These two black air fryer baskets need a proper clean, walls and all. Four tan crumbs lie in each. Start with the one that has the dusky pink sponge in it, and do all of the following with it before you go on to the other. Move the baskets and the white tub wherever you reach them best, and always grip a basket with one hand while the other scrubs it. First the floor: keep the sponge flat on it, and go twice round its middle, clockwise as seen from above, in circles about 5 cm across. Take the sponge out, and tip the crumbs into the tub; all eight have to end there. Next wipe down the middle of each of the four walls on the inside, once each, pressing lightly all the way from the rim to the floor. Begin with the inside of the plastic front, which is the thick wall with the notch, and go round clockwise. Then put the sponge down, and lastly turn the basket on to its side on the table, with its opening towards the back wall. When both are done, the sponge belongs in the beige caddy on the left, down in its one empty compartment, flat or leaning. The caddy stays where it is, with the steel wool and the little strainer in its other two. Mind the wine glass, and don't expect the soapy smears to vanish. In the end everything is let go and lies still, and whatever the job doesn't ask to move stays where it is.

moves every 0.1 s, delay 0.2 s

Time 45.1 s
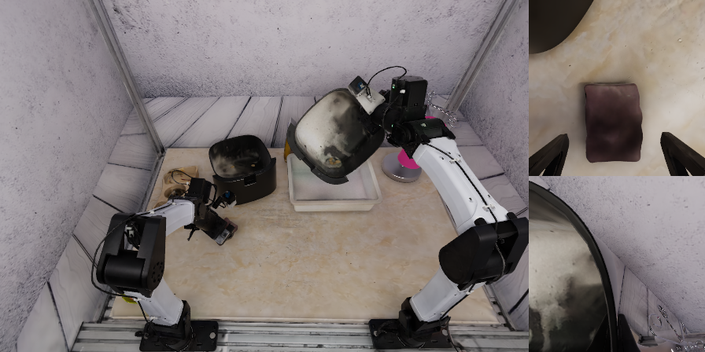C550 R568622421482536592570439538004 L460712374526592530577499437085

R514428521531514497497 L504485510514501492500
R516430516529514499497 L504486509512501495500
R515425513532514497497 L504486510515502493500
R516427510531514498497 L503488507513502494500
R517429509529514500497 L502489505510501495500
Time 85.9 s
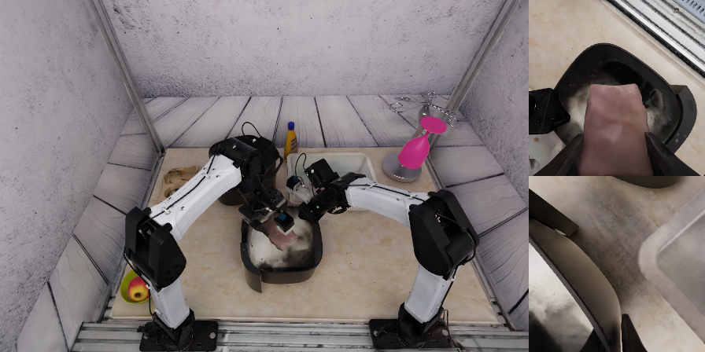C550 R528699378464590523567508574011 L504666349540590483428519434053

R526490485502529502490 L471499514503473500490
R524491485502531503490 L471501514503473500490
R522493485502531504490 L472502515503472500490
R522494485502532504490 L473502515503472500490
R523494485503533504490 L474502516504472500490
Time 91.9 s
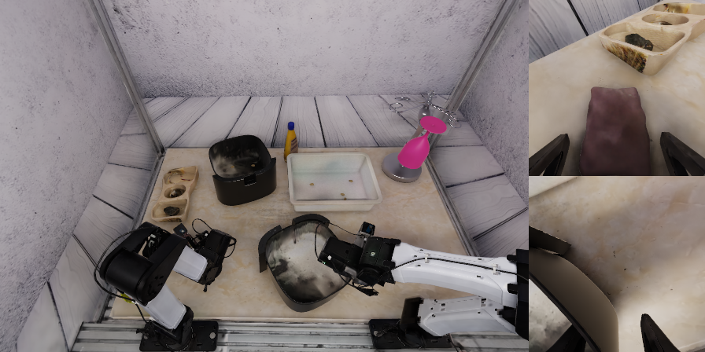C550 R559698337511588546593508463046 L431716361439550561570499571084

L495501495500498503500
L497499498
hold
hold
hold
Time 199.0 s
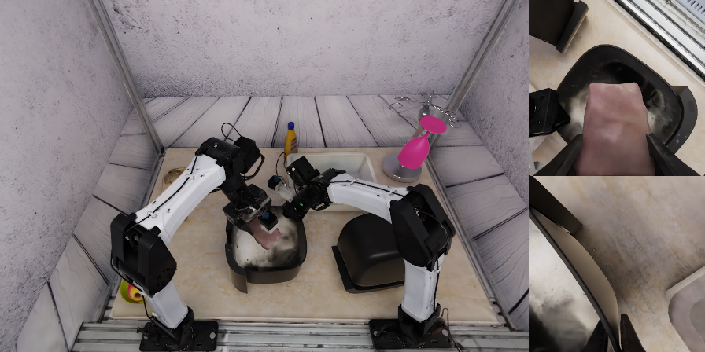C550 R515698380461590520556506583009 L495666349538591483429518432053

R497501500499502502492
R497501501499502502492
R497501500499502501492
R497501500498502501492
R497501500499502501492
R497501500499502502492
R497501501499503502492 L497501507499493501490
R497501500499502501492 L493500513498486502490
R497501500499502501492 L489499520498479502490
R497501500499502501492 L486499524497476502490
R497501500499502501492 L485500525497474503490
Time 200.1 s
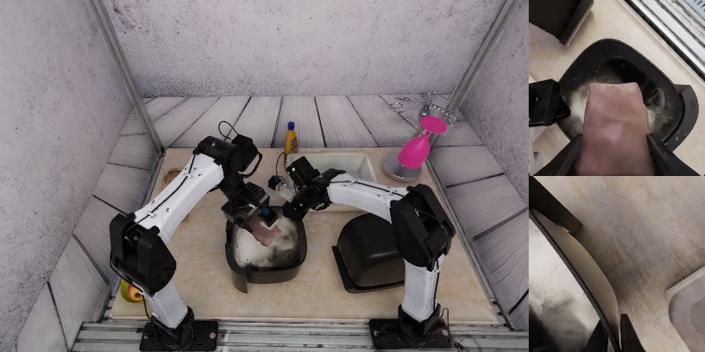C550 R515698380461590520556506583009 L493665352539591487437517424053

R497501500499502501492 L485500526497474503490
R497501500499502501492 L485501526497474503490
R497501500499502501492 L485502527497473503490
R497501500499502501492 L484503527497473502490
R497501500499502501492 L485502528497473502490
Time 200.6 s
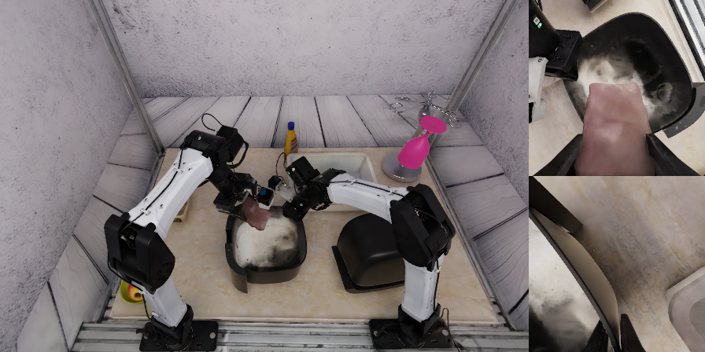C550 R515698380461590520556506583009 L486664362539592498465513407053

R497501500499502501492 L484502528497473502490
R497501500499502501492 L484502529498473502490
R497501500499502501492 L484503528498472502490
R497501500499502501492 L484503528498472501490
R497501500499502501492 L484503529498472501490
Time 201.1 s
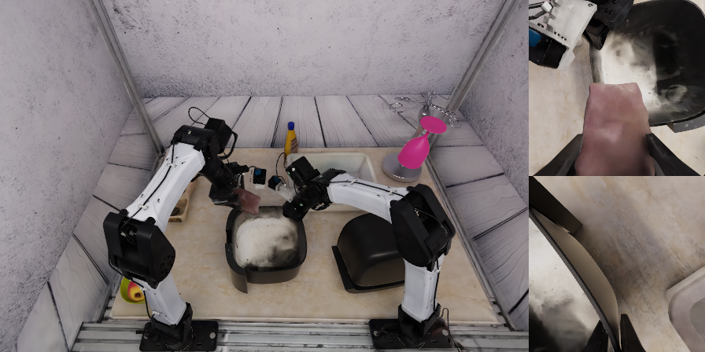C550 R515698380461590520556506583009 L480663370536593508495510401053

R497501500499502501492 L484503530499472501490
R497501500499502501492 L485503530499472501490
R497501500499502501492 L485503529499472501490
R497501500499502501492 L484503530500472500490
R497501500499502501492 L483504530500472500490
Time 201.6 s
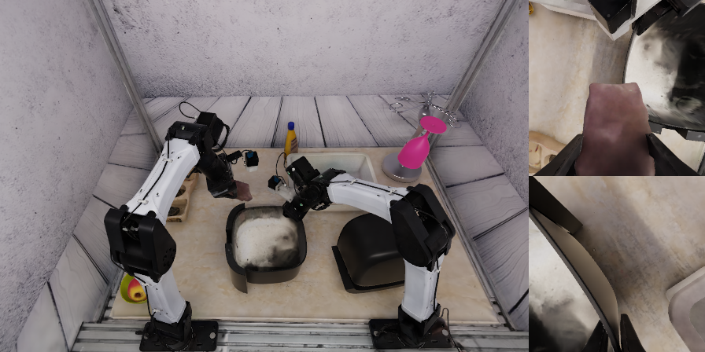C550 R515698380461590520556506583009 L474663379531594517529507405053

R501497497499509500492 L483504530500472500490
R505492495500516499492 L484504530501472500490
R506490490501523500492 L484504530501472500490
R506487489503527501492 L483504530501471500490
R506487488504530501492 L483504531502471500490
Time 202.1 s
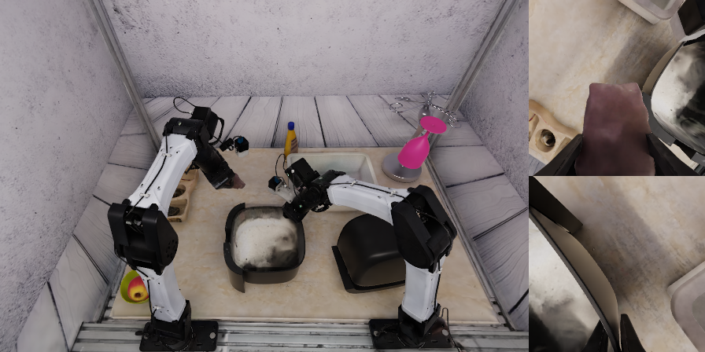C550 R515698378463590522561505579009 L468664388524594524560506420053

R505487489505531502492 L482505530502471500490
R504487490505532502492 L482506529502471500490
R504487490506533502492 L482505529503471499490
R502487490507534502492 L482506529503471499490
R503487489507534502492 L481506529504471499490
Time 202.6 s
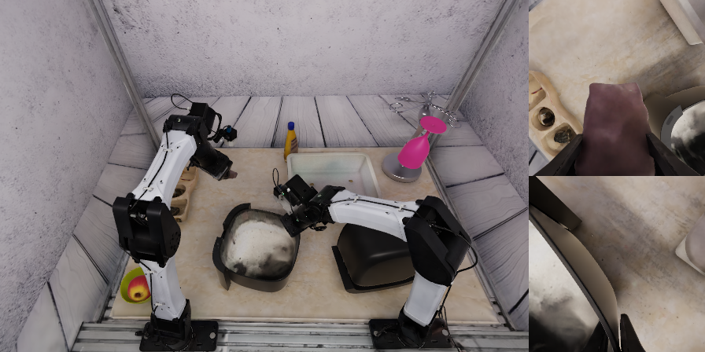C550 R516698368473591530581504558009 L462666397515594530583504445053

R503488489508534502492 L481506529504471500490
R504489489508534501492 L481507528504471500490
R501493489508530501492 L480507528505471500490
R496497491508525501492 L479508527505471499490
R497497499508518501539 L478508527505471499490
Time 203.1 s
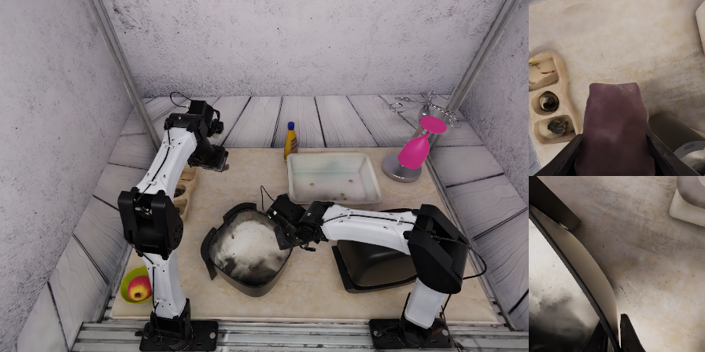C550 R515698357486591539597503525009 L456668405505594535598502480053

R498497506507512500539 L479508527506471500490
R499494510507508501527 L479508526506471500490
R496483514508506504500 L479509524506471500490
R493478515509504506500 L478509524506471500490
R492478515509503506500 L476510524506470500490
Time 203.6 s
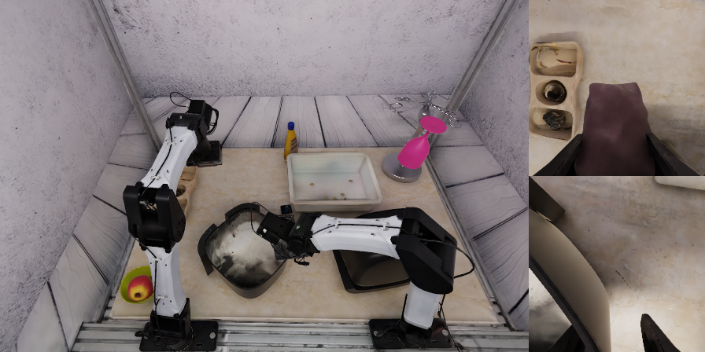C550 R516703353496592539599498513046 L451671411496593537599500510053

R491479514508502505500 L476510523507470500490
R490480511507502506500 L476511521507470500490
R490482509505501506500 L476512520507471500490
R493487505503500505500 L476511520507471501490
R496492502 L476512520508471501490
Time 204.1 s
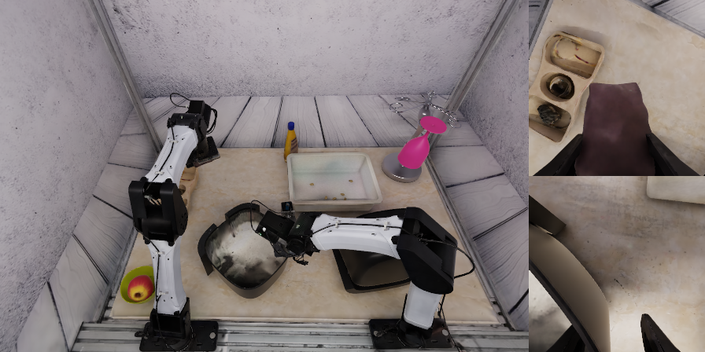C550 R515700356496589546599500510046 L444675418485592537589496546053

R498498501 L476513518508471501490
L476514517508471501490
L475513517508470501490
L474513516508470501490
R500502499 L474514514508471501490
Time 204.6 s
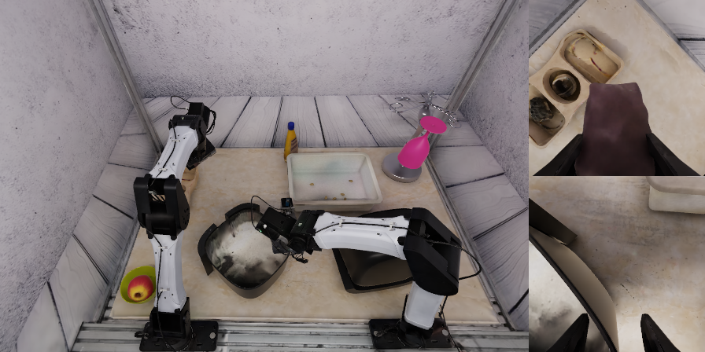C550 R514698356493588547599502510046 L437680423475590536568490573053

R500502499 L474516511508471501490
L474517511508471502490
L475516511508472502490
R500502499 L477514510508474502490
R500502499 L480512507506478503490
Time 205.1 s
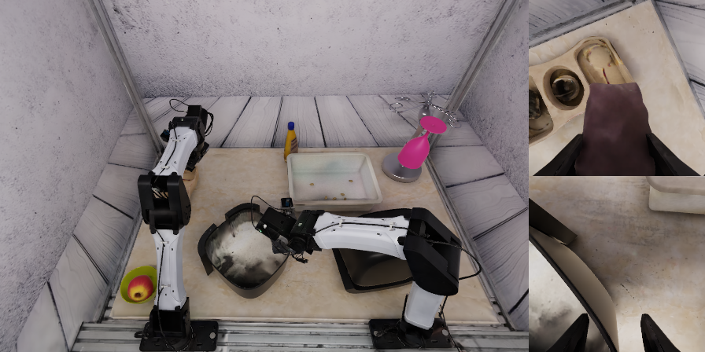C550 R514698356493588547599502510046 L430686427467588533540481590053

R500502499 L482510505505482504490
L484510504504486504490
L485511502502488504490
L485511503502488504490
L485513504502489504490
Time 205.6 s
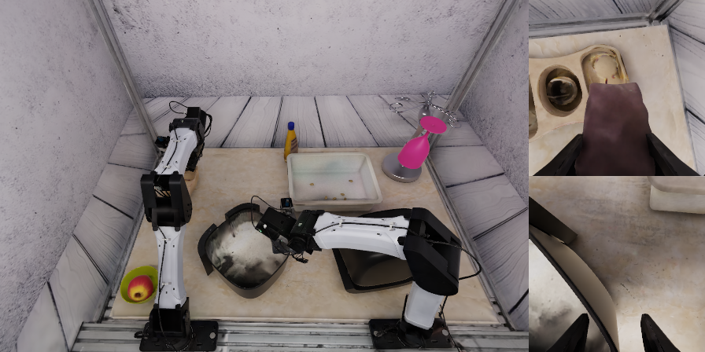C550 R514698356493588547599502511046 L426688429462587531520475595053

L486513502501489504490
L488510501500492505490
L490507501500495505490
L492506499499497505490
L492505499498498505490
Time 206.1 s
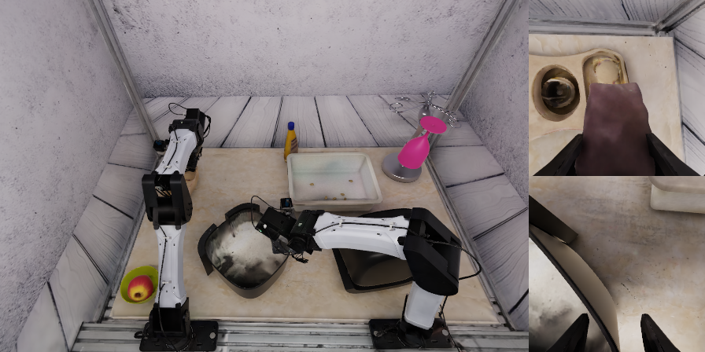C550 R514698356493588547599503511046 L424690430460587530510472595053

L492505499498498505490
L492505499498498505490
L493506498498499504490
L495505498498499503490
L497503499
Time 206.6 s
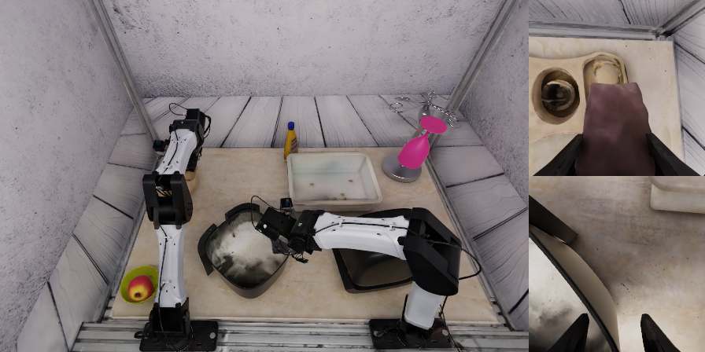C550 R514698356493588547599503511046 L423691430457586529509472596053

L499503499
L500502499
hold
L501498500
L501498500
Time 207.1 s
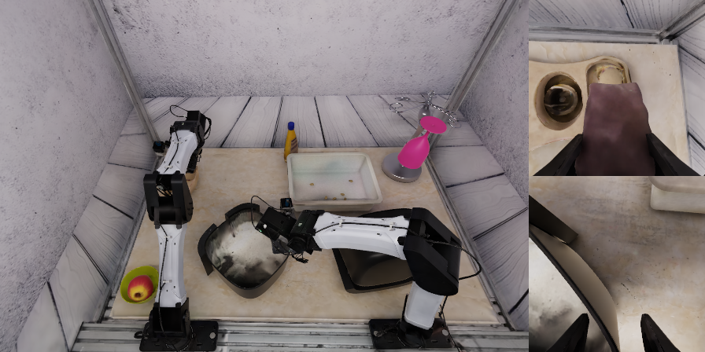C550 R514698356493588547599503511046 L422692430455585528509474596053

L501498500
L501498500
L501498500
L501498500
L501498500
L501498501
R504488496499501497500 L499505504504494499490
R509475492498501496500 L496511508508489499490
R508460491498500496500 L495518510509485499490
R505450491 L493526510508484499490
R504450490 L494529508505486499490
R498453490501492503514 L494528507504488499490
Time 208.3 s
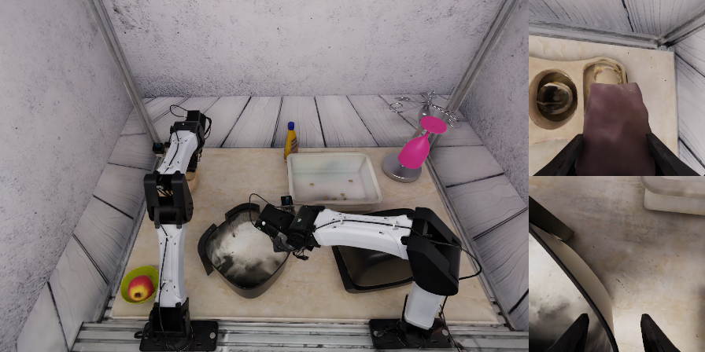C550 R515693355496589545599499511046 L421693431454584529500468595053

R493459489501484504514 L494522507505489500490
R490468489501478504508 L494518508506490501490
R487473488501474505500 L494517508505490501490
R486478488501472505500 L495514506504493501490
R487482488501471505500 L496511504502495501490
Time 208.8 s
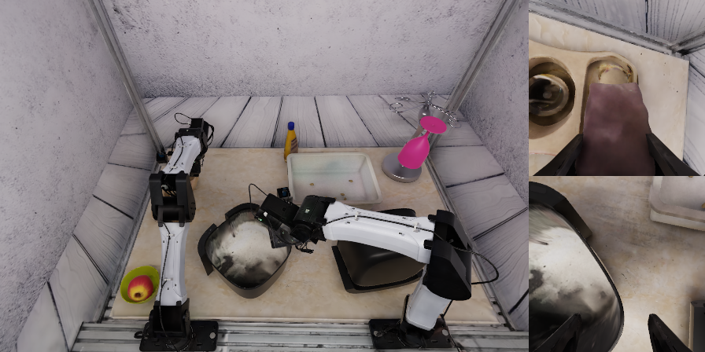C550 R513681352488589543596501527060 L420703433451583525486464592053

R488486488500471505500 L497506501501497501490
R488487488501471505500 L497505501
R487487488501470506500 L498505501500499501520
R487486488502470506500 L498505501500499501520
R487485488502470507500 L498505501500499500517
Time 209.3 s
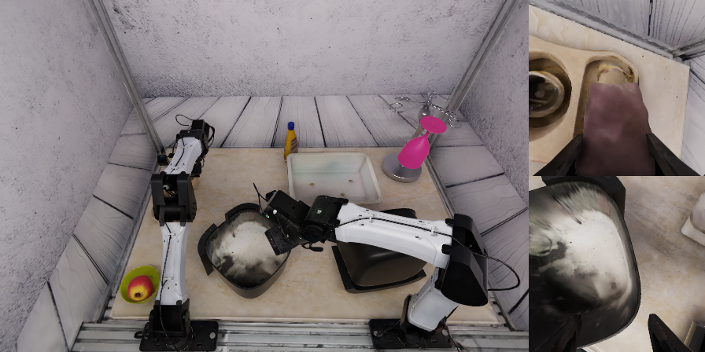C550 R509679348472589535582503558060 L419704434450583525483462591054

R488485487502471507500 L499505501
R489486487502471508500 L499503501
R489486487502471508500
R489486486502470508500
R488485486502470509500
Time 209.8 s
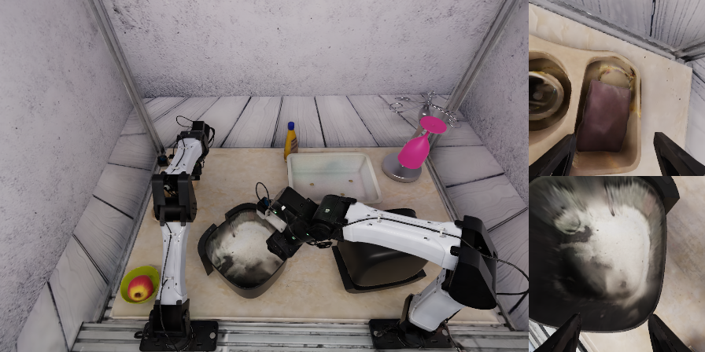C550 R507679344461589524561505579060 L419706434449583524483462591071

R489486484502470509500
R490487484502470509500
R491487483503470509500
R491487483503470510500
R491489482502470510500
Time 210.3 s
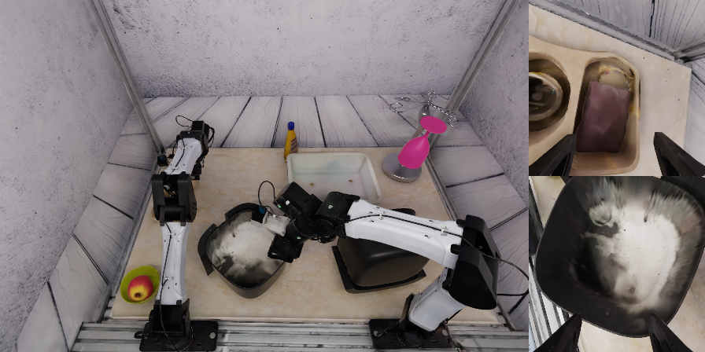C550 R504678340450586509528507596060 L418705434449583525482462591071

R492490482502470510500
R492492482501470510500
R493494481501470509500
R493496481501470508500
R494497480500470508500
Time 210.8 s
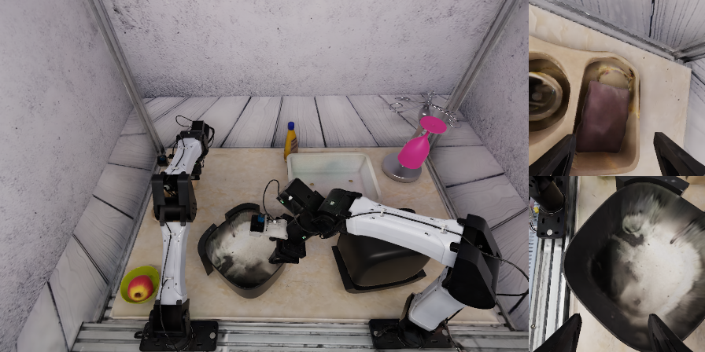C550 R502677336443582494495504600060 L418705434449583525482462591071

R494495480500470509500
R494492481500470510500
R494490481500471510500
R495491480500471510500
R496492480500472510500
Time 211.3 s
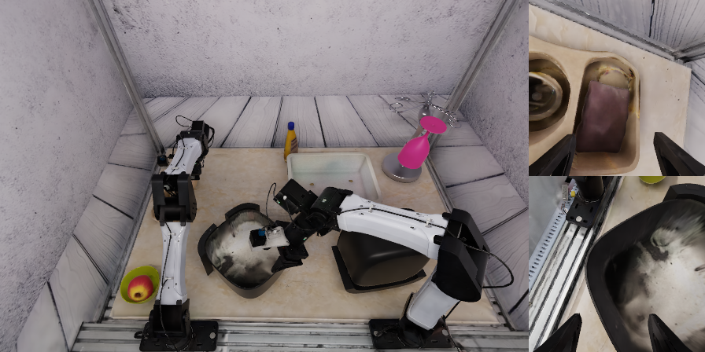C550 R501680331444579476462501593060 L418705434449583525482462591071

R497492481499475509500
R498492483498478508500
R498491484498480508500
R497492484497481508500
R497493484497481508500
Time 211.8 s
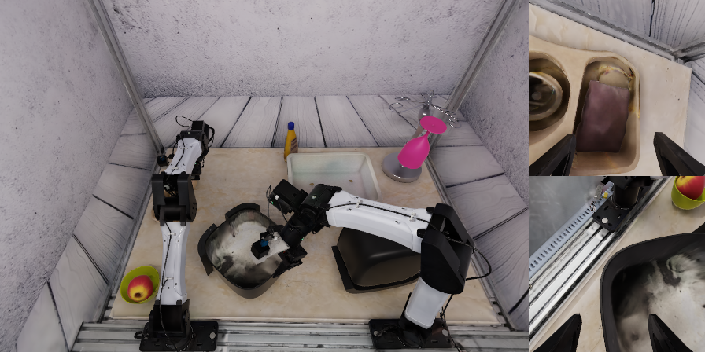C550 R500681327447576464440495580060 L419705434450583525482462591071

R497493486497485506500
R499491488496490505500
R500490490496495503500
R500489492495497503500
R499489493495498502500
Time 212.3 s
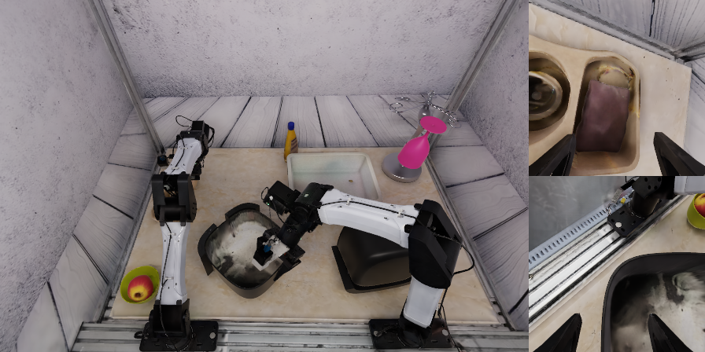C550 R499682325449575457428491569060 L419705434450583525482462591071

R499489493495498502500
R499491494496499502500
R500496496497499501500
R501499498
hold
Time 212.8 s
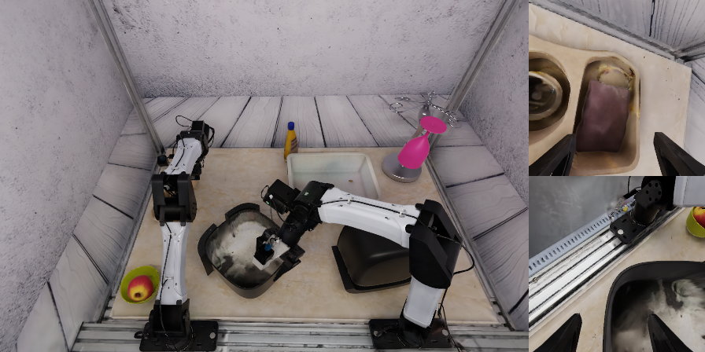C550 R499679324449572454427491567060 L419706434450583525482462591071

hold
hold
hold
R497513503502501501500 L505490497503500500500
R495525505503501503500 L509480495506499501500
R497537504502501502500 L513467489507501501500
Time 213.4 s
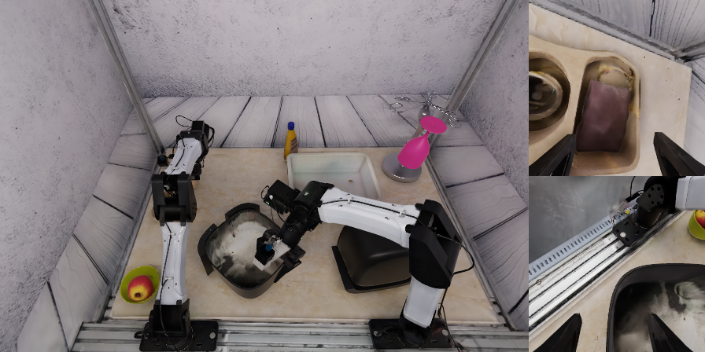C550 R499679323449571452426492567060 L419706434450583525482462591071

R499544502 L517452487510502502500
R498533502 L516453493511502502500
R499525501501501501500 L515448494511507505500
R500521501501501500500 L512449492508512509500
R502520500 L508456488505513510500
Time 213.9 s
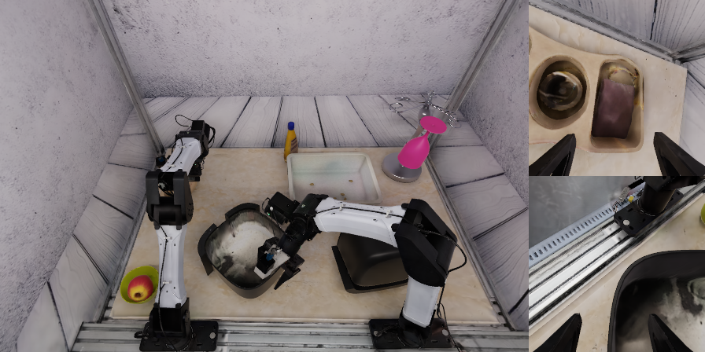C550 R499691323449571452426492567060 L422697429450582530483458589071

R502517499 L507451486505515512500
R502511500 L507448484506517513500
R501507500 L507453483505516513500
R502507500 L507451482505517514500
R503507500 L507451481506518515500
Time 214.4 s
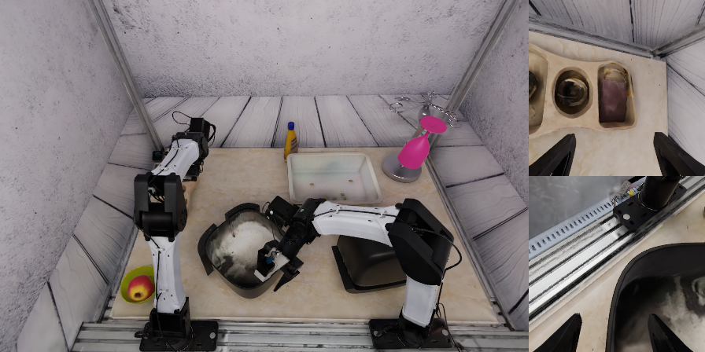C550 R499695323448571452426491567060 L424685420449577539502456590071

R503507499 L506457481505516514500
R503506499 L506455480505517514500
R501503500 L506453480506518514500
L506460480505516513500
L507459478506517514500
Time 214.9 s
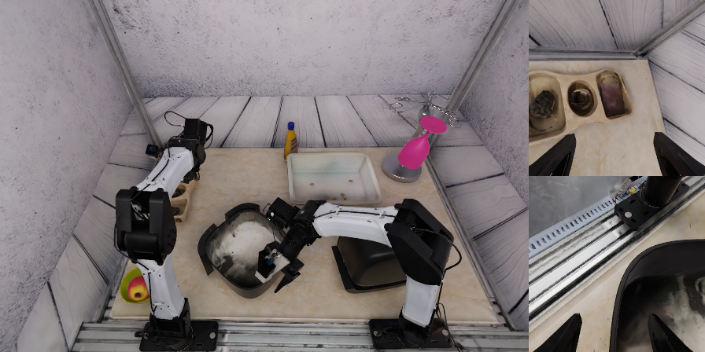C550 R499696323449571452426492567060 L426672411449570551525456586071

L509458478506518515500
L508464480505516513500
L508461479506517513500
L509461477507518514500
L509469479506516512500
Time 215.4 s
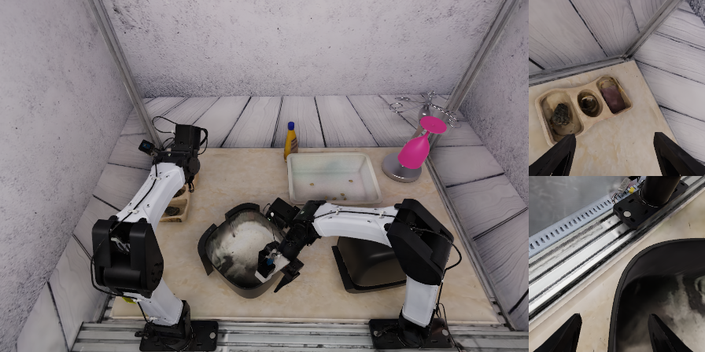C550 R499696323448571453427492567060 L427661401451562561544458579071

L511465478507518512500
L512464477507519513500
L512471480506517512500
L513468478507518512500
L514468477507520513500
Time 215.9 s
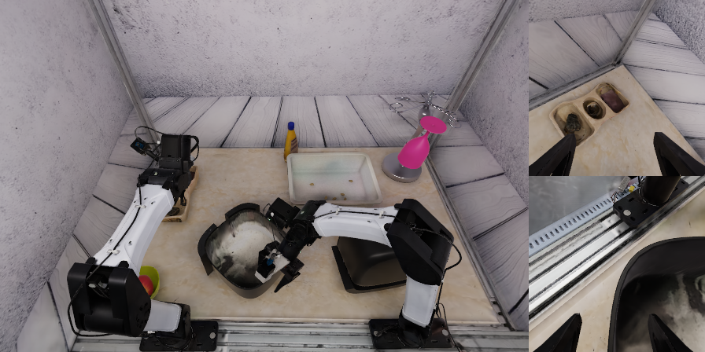C550 R499697323449572453427492567060 L427651390455553572563462568071

L513475481506517511500
L514471478508518512500
L514470476508519514500
L513478481507516512500
L513473478508517513500
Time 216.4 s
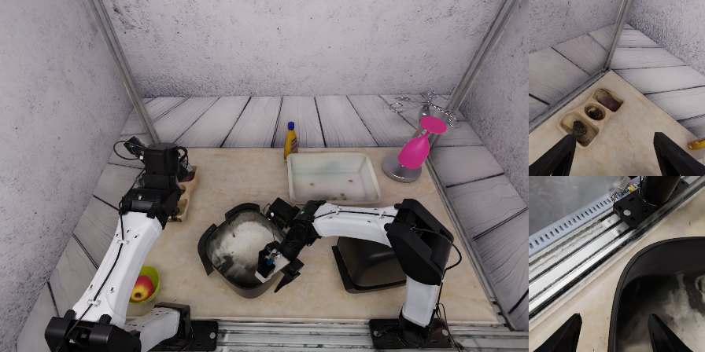C550 R499697323449572453427492567060 L430641380463544582578467553071

L515474476508519514500
L513480481507516512500
L514477476508517513500
L514478474508518515500
L512484479506515512500
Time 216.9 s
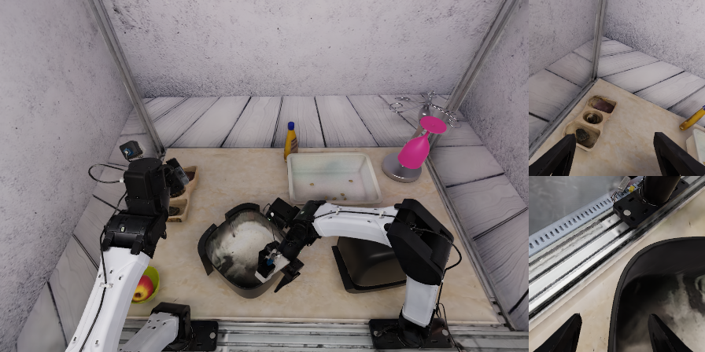C550 R499697323449572453427492567060 L433631369474531592591476534071

L514481476507515513500
L516482477507516514500
L515485479506515513500
L513484480507512512500
L512485483507511510500
